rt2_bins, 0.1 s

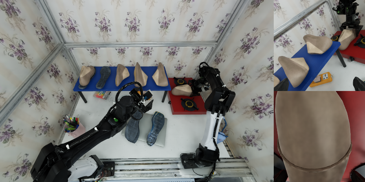R 479 -412 90, 17 21 -96, -98 9 -15, 94. L 304 -5 300, 72 -69 -12, -65 -60 -46, 94. Camera -74 83 789, 64 -6 -76, -8 -100 1

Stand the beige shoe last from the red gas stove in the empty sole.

0 128 128 128 128 128 128 0 123 124 129 128 125 125 0
